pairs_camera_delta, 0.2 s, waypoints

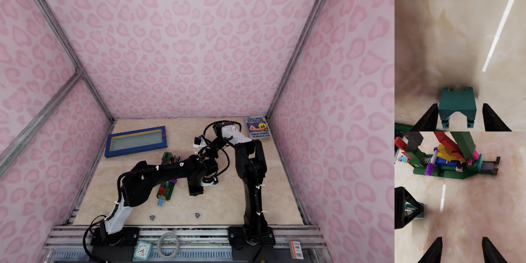R 28 146 916, -65 65 41, -5 -56 82, 48. L -18 302 865, -9 66 75, 18 75 -64, 55. Camera 884, -2 -64 -77

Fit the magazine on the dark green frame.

R: position x=+0 y=+0 z=+0 rotation rx=+0.0 ry=+0.3 rz=-0.1 grip=+1 | L: position x=+4 y=-1 z=+4 rotation rx=+0.4 ry=+0.9 rz=-0.3 grip=+1
